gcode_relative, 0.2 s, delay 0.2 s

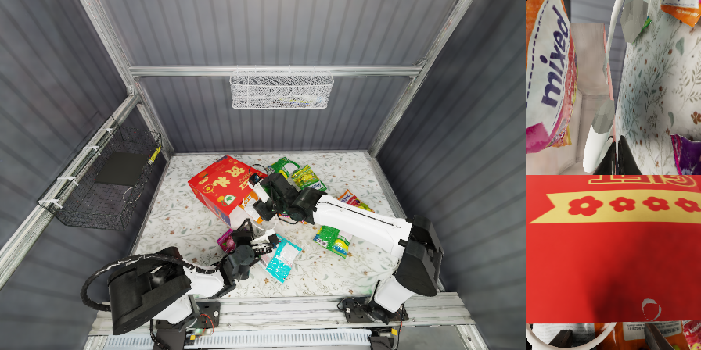R 315 63 183, 49 46 -74, 70 -71 1, 50. L 270 114 124, 99 -9 -14, -15 -12 -98, 2. Camera -51 62 797, 63 -1 -78, -3 -100 0

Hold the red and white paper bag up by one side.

T1 G91 G1 X3.6 Y3.8 Z-3.6 A0.0 B0.0 C0.0 S45.1
T2 G91 G1 X0.0 Y0.0 Z0.0 A0.0 B0.0 C0.0 S0.0
